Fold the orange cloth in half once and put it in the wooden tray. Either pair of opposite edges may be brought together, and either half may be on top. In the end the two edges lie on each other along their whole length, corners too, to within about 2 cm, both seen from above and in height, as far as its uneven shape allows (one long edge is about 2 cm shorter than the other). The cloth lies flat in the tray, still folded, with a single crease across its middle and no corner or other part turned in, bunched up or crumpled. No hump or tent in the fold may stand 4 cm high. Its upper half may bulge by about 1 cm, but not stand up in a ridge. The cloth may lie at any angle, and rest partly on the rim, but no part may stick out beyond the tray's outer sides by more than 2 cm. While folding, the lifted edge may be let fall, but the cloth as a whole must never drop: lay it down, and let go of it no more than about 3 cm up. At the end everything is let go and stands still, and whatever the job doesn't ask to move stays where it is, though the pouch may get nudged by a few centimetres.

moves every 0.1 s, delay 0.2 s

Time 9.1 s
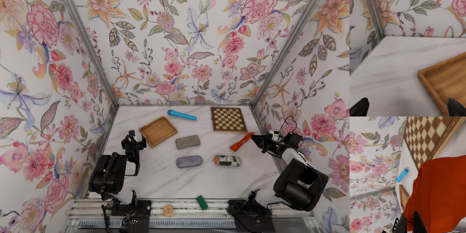C550 R610679372448535578517594470009 L434694381479525594598508520094

R469449507516499509492
R462455505514500508492
R458459504512501505492
R460464505511503502492
R460471506509504500492
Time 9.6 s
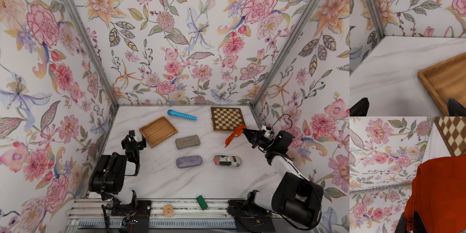C550 R594667374443516580504599483009 L434694381479525594598508520094

R475477505507505500492
R476480505506506500492
R473481505506507500492
R462481504507506500492
R472480503507505500492
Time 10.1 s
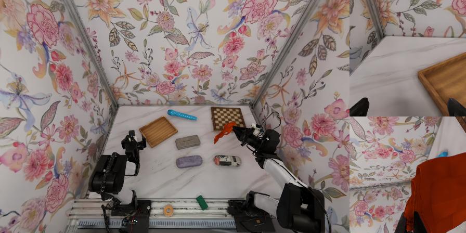C550 R579664376443514581504599485009 L434694381479525594598508520094

R476479505508507500492
R474478506508507501492
R464477506508506501492
R474478505508505502492
R477478508507507502492
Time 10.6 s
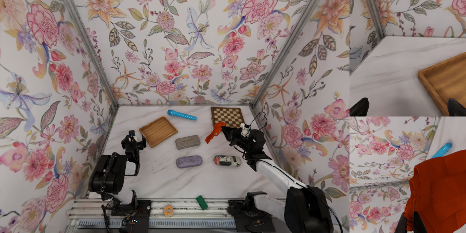C550 R564665376444516581506599485009 L434694381479525594598508520094

R473475509508507503492
R462472509509506503492
R472468509510505504492
R474464511511507505492
R471463511511507505492
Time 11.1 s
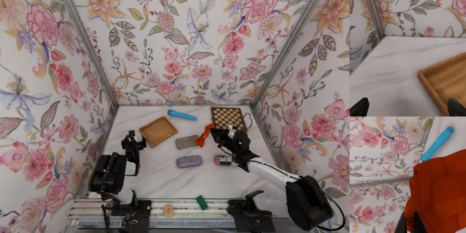C550 R548669376444520581510598482009 L434694381479525594598508520094

R461464511510506505492
R470465509509505506492
R473465510509506507492
R470466509509507507492
R460467509509506507492
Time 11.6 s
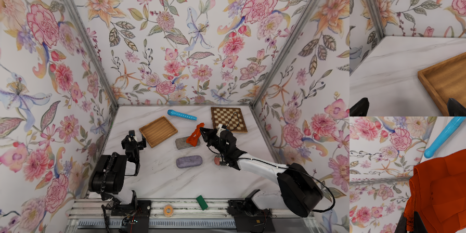C550 R535668378448519583512598484009 L434694381479525594598508520094

R468467507508504507492
R471467508508505507492
R469467508507506508492
R459468508507505508492
R466470505506504508492
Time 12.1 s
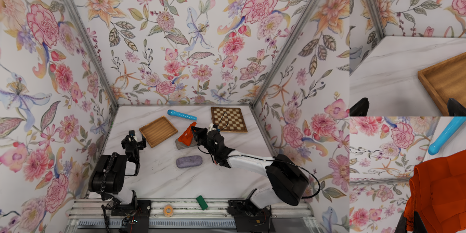C550 R522668379450519585513598486009 L434694381479525594598508520094

R469472506506505507492
R468473508506505507492
R459476508506505507492
R457484508504503506492
R460491510502503505492
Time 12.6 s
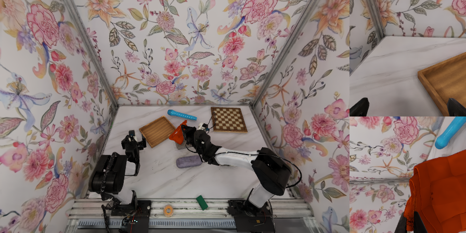C550 R507667381452517586513598488009 L434694381479525594598508520094

R467491511501504505492
R469496513500503504492
R468501514499503503492
R472503514499502503492
R473503520499502503492
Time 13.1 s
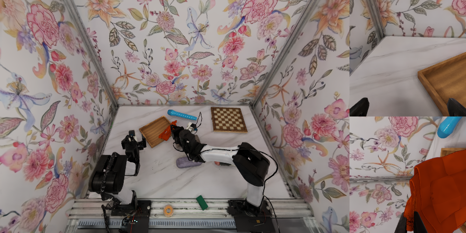C550 R493672385453518587513598486009 L434694381479525594598508520094

R473500525499501503492
R476494524500501503492
R476495526500501503492
R477498530499500502492
R479497529
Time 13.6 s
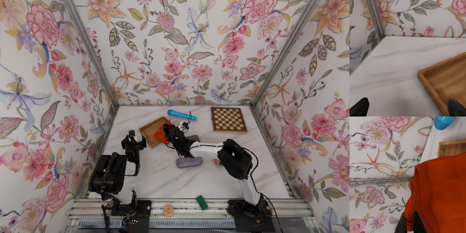C550 R482679393455522586515597483009 L434694381479525594598508520094

R480503529497500500492
R479508528495500499492
R482503521496499500492
R485509518494499499492
R488513515493499497492
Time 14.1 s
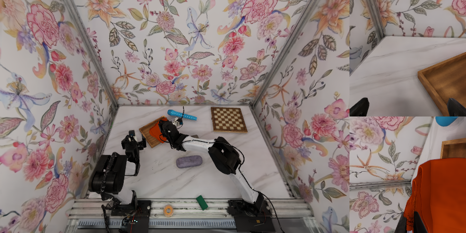C550 R474684404456526586517596480009 L434694381479525594598508520094

R486511516493499498492
R491508510495499499492
R493507508495500499492
R494503508496500500492
R492499510497500501492
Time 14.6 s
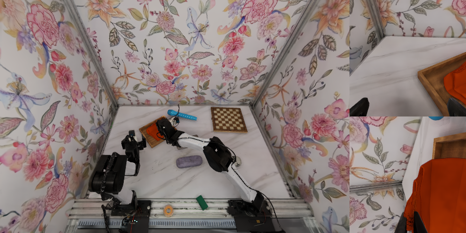C550 R470693409458536583523593471009 L434694381479525594598508520094

R494498509497500501492
R494499508
R494499507497500501492
R494500507497500500492
R495500507
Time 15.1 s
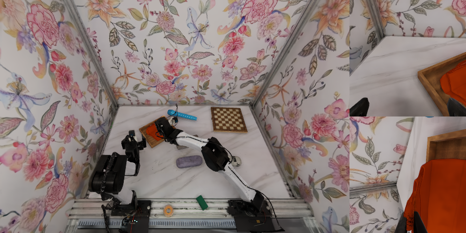C550 R468695412458540582525591468009 L434694381479525594598508520094

R497498505
R498496503
R498493503
R497490504
R497489504501500503492
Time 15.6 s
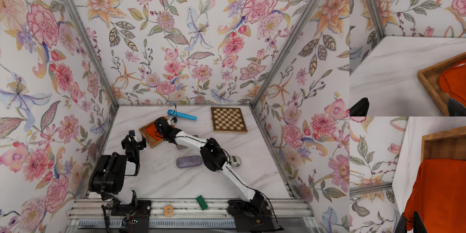C550 R468698413459544580528590465009 L434694381479525594598508520094

R497489504501500503492
R498491503
R499494502
hold
hold
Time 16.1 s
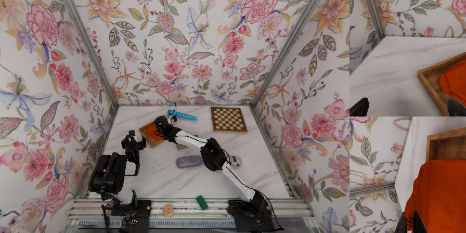C550 R467695414459542581526591466009 L434694381479525594598508520094

hold
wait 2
R507500489495500496492
R515501479489500492492
R522504470485500489492
R525497464484500489492
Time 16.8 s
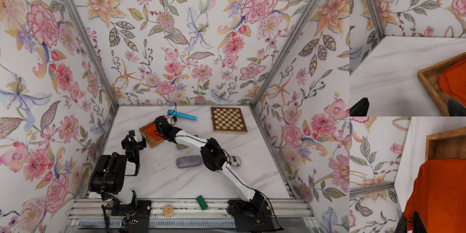C550 R468699412460547579528588462009 L434694381479525594598508520094

R523490463485500490492
R522491465486500491492
R516494472490500493492
R515503472490499493492
R513506473491499493492
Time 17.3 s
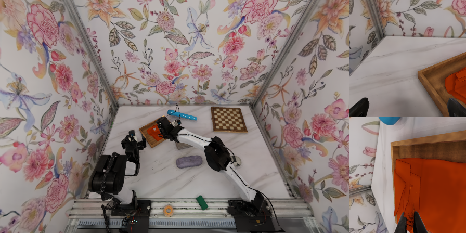C550 R477702404468564570538576447009 L434694381479525594598508520094

R512504474491499494492
R507494479494499496492
R505489482496499498492
R504488484497499498492
R504488484497499498492
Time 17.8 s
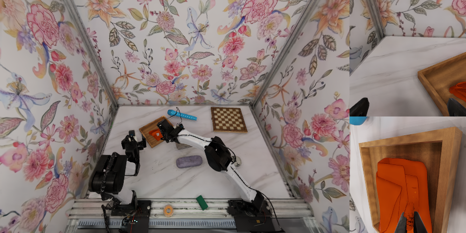C550 R481710398474575561544566439009 L434694381479525594598508520094

R504488484497499498492
R504489484497499498492
R503489485497499498492
R503490485497499498492
R503489486
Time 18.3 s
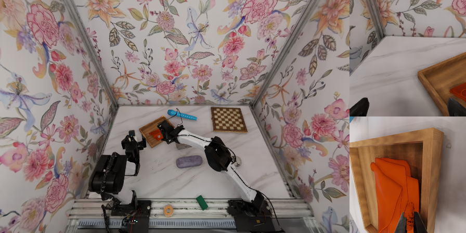C550 R483713396477578558546561435009 L434694381479525594598508520094

R503489486
R502489486
R502489486498498498492
R502489486498498498492
R502490487
R501493491
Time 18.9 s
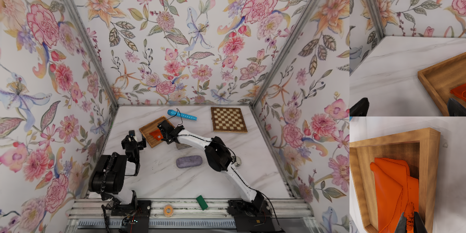C550 R483712394477579557546560435009 L434694381479525594598508520094

R501497497
R501501499
R501502500
hold
hold
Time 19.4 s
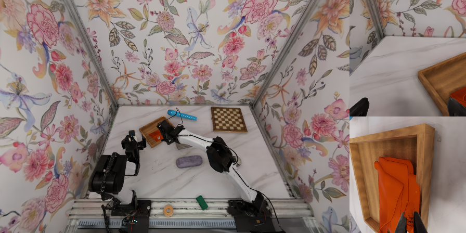C550 R483709392477580556547559435009 L434694381479525594598508520094

hold
hold
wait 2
R500500500500500500516
R500500500500500500516
R500500500500500500513
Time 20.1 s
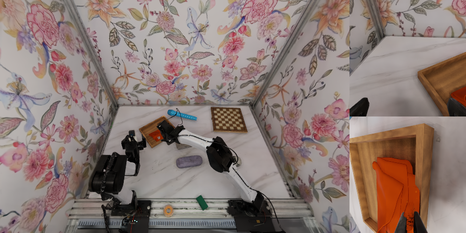C550 R483710392477580556547559435009 L434694381479525594598508520094

R498497502
R497496503
R497495503
R500483499502500502509
R503471495502500502509
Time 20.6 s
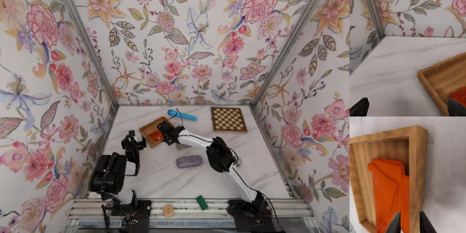C550 R484711391478581554548557434023 L434694381479525594598508520094

R505460491502500502512
R507454489502500501508
R509457487501501500512
R512463486499501498508
R511479491499501498505
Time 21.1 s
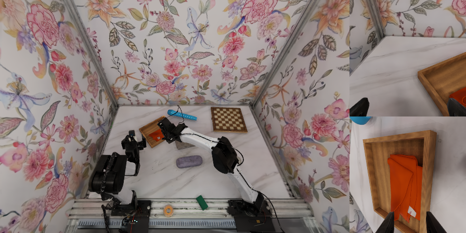C550 R485696388474578557547561436042 L434694381479525594598508520094

R508490496499502498500
R505496500
R503499501
R502499502
R501498503
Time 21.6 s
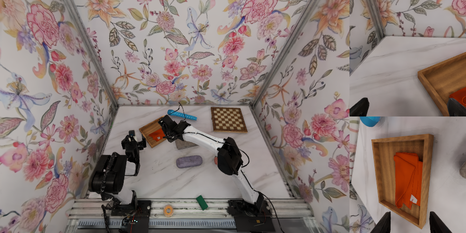C550 R487691386476580555548559436046 L434694381479525594598508520094

R501497503
R500498503
R501500503
R501502502
R501503501
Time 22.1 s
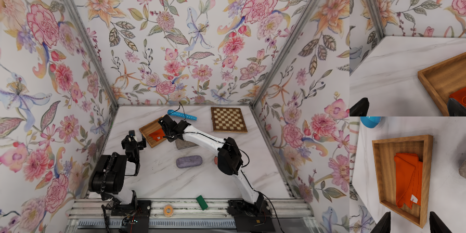C550 R487690386476580556547560435046 L434694381479525594598508520094

R501503501
R500504500
R500504500
R500504500
R500503500
R500504500
R500504500
R500503500
R500503500
R500503500
R500503500
R500503500
R500503500
R500503500
R500503500
R500503500
R500502500
hold
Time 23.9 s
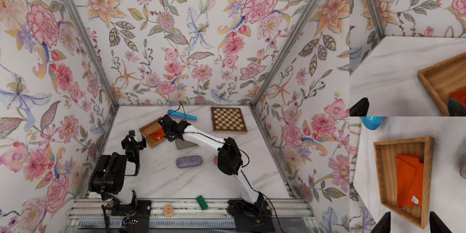C550 R488690386477579556547560435046 L434694381479525594598508520094

hold
hold
hold
hold
hold
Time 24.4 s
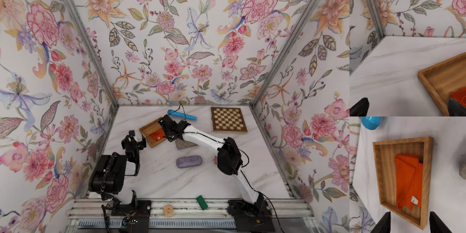C550 R488691386477579556547560435046 L434694381479525594598508520094

hold
hold
hold
hold
hold
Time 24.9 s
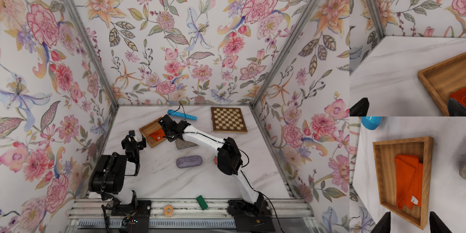C550 R488691386477579556547560435046 L434694381479525594598508520094

done
